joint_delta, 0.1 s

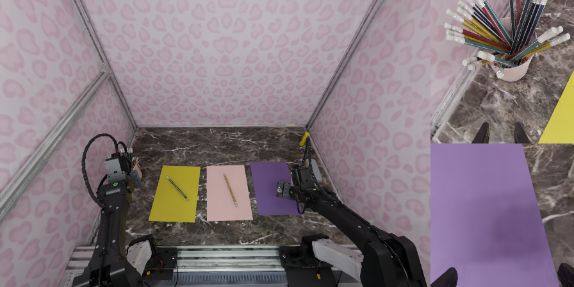R joints 8 62 29 -28 11 17, 256 -297 65, 50 -10 -86, -19 -98 0, 88. L joints 19 56 45 -37 -11 -4, 260 426 171, 55 38 -75, 48 -87 -10, 23. Camera -114 64 847, 65 -2 -76, -1 -100 1

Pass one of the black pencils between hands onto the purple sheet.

R500500500500500500499 L508486504559509520501
